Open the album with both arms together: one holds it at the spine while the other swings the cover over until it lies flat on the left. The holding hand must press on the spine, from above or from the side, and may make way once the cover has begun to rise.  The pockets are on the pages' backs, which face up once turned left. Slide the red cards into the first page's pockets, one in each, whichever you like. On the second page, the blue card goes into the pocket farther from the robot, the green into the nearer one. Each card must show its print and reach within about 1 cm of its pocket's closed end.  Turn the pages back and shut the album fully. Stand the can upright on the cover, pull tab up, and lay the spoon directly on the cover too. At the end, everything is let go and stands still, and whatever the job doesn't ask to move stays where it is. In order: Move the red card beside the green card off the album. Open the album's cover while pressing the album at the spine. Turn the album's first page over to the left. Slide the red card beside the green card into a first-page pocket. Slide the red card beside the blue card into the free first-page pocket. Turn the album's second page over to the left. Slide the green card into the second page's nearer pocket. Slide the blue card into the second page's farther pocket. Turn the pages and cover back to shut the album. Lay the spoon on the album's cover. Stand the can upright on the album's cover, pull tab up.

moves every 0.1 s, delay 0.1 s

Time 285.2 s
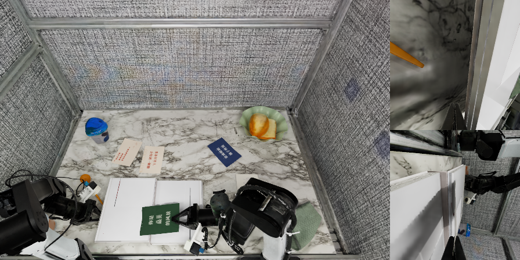C551 R483703314403522501478403500001 L418715318564577502577436503000

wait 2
R498499498
R497499498
R496499498
R495498498
R494498498
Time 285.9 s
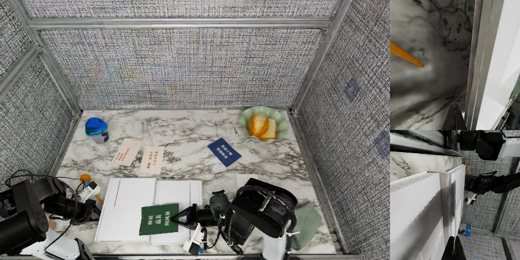C551 R482703314403523502477403500001 L418715318564577501577436503000

R493498498
R494498498
R495498498 L502498499
R496497498 L502498499
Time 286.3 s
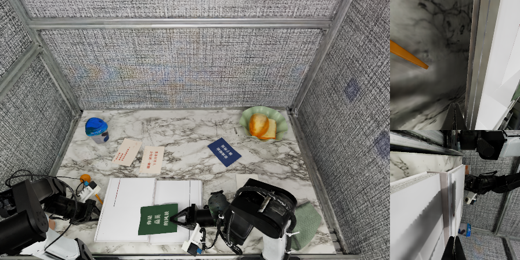C551 R482703314403523503477403500001 L417716318563578502578437502000

R497497498 L502498499
R497497498 L502498499
R497497498 L503498498
R497497498 L502498499
R497497498 L502498499
R497497498 L502498499
R497497498 L502498499
R497497498 L502498499
R497497498 L502498499
R497497498 L502499499
R496497498 L502499499
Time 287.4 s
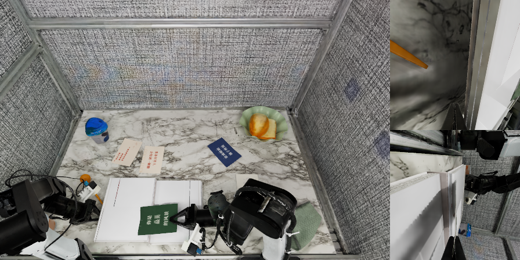C551 R481703314403523502477403500001 L417715318563578502578437502000

R494497498 L502499499
R493497498 L502499499
R493497498 L502499499
R493497498 L502499499
R494497498 L503499499
